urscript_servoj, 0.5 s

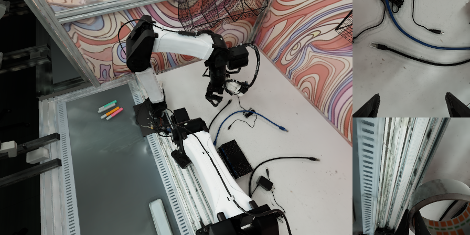R joints 85 106 83 -70 0 -22, 31 26 85, -1 -5 -100, 96 29 -2, 10. L joints -13 81 63 -60 8 32, 268 218 119, 16 -17 -97, -71 -70 0, 90. Camera -62 -102 710, 18 44 -88, 92 -38 0
servoj([1.4755, 1.8523, 1.4466, -1.2140, 0.0009, -0.3848]) # right
rq_move(228) # right
servoj([-0.2229, 1.4058, 1.0912, -1.0457, 0.1310, 0.5550]) # left
rq_move(4) # left

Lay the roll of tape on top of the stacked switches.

servoj([1.0644, 1.6615, 1.3723, -1.2918, -0.0038, -0.5686]) # right
rq_move(255) # right
rq_move(3) # left
